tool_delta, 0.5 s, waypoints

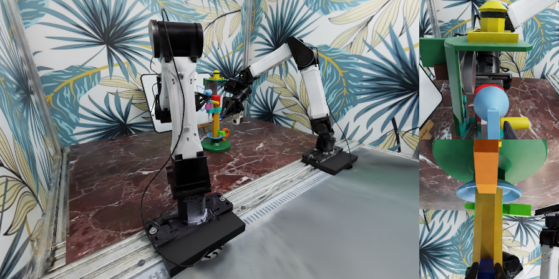R 60 208 828, -61 55 -57, 68 1 -73, 14. L -19 116 754, 74 -6 67, 67 -2 -74, 21. Camera 349, 0 36 93, 100 0 0

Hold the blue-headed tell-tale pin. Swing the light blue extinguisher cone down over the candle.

R510501502499504503486 L501501478499501501501
